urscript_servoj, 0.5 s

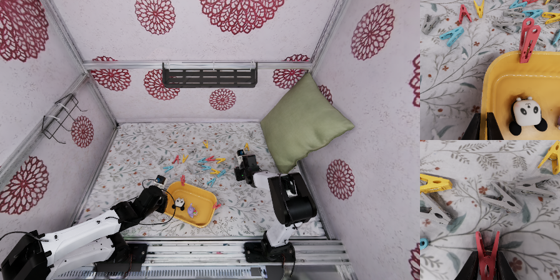R joints 11 97 41 4 -2 -3, 381 -226 19, 61 14 -78, 25 -97 2, 20. L joints -45 57 23 -16 -17 -20, 220 152 70, 65 -23 -72, -34 -94 0, 7. Camera -127 -61 883, 64 0 -77, -1 -100 0
servoj([0.1885, 1.7000, 0.7150, 0.0732, -0.0293, -0.0452]) # right
rq_move(198) # right
servoj([-0.7911, 1.0005, 0.3937, -0.2705, -0.3014, -0.3462]) # left
rq_move(235) # left

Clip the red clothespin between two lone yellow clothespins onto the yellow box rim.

servoj([0.1867, 1.7090, 0.7163, 0.0839, -0.0494, -0.0487]) # right
rq_move(214) # right
rq_move(249) # left
